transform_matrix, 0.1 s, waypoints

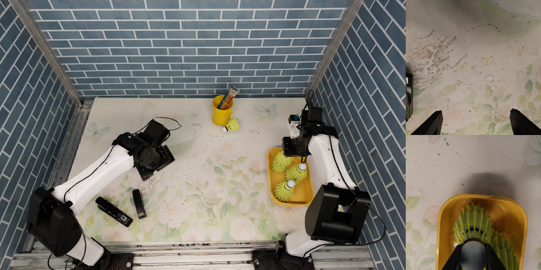R 355 -369 147, 35 0 -94, 0 -100 1, 25. L 298 116 149, 26 -14 -96, 48 -84 25, 75. Camera -107 -22 926, 57 -2 -82, -2 -100 1
right matrix: 0.939 0.002 0.345 0.355 0.003 -1.000 -0.004 -0.369 0.345 0.005 -0.939 0.147; gripper: 0.025
left matrix: 0.837 0.483 0.257 0.298 0.526 -0.839 -0.137 0.116 0.150 0.250 -0.957 0.149; gripper: 0.075

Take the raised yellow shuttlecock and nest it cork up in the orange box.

right matrix: 0.934 0.011 0.356 0.357 0.010 -1.000 0.005 -0.367 0.356 -0.001 -0.934 0.146; gripper: 0.043
left matrix: 0.840 0.483 0.248 0.298 0.525 -0.838 -0.145 0.115 0.138 0.252 -0.958 0.149; gripper: 0.074
